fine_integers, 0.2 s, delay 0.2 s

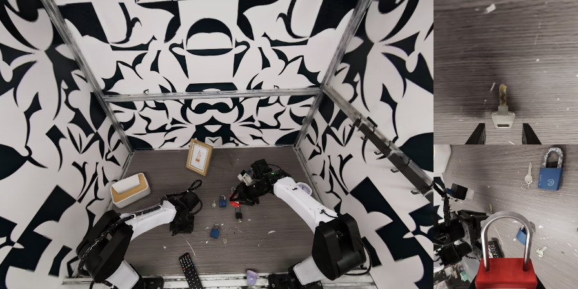R 281 -93 171, 0 70 -71, -2 -71 -70, 38. L 212 142 25, -1 0 -100, -3 -100 0, 35. Camera -62 -17 877, 70 0 -72, -2 -100 -2
28136,-9270,17066,-23668,237,95,3818,21199,14159,2491,-31364,519,158,3523

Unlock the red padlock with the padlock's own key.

28147,-9288,17049,-23680,240,88,0,20909,14397,1954,-31340,481,247,3568
